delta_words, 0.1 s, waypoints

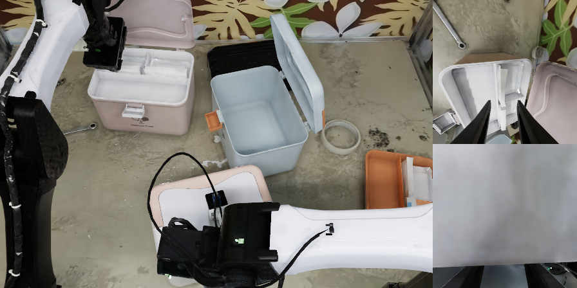R 29 664 179, 0 98 20, 96 -6 26, 59. L -211 616 607, 3 93 36, 10 -36 93, 42. Camera 789, 0 84 54, 100 0 0

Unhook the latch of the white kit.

R left 9 up 1 away 3 tipleft 2 open 1 L down 1 near 1 tipaway 0 close 1
